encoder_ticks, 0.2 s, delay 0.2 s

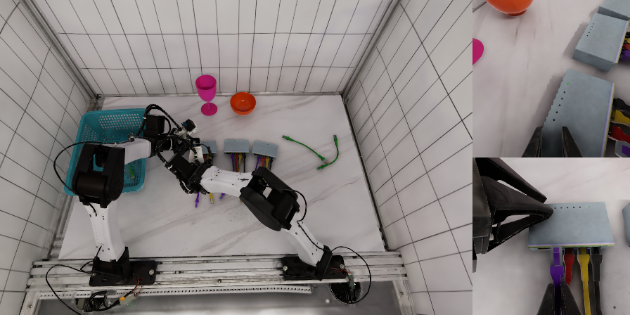R joints 56 129 91 -19 36 43, 376 78 45, 72 3 -69, 4 -100 0, 5. L joints -11 124 73 1 40 38, 470 101 37, 35 -73 -59, -90 -43 -1, 16. Camera -81 -39 915, 48 -2 -88, -3 -100 1
2688,3517,3078,1831,2456,2543,5,1918,3457,2884,2058,2500,2483,16

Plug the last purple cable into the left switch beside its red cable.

2689,3548,3085,1827,2453,2547,0,1918,3464,2880,2044,2483,2481,16
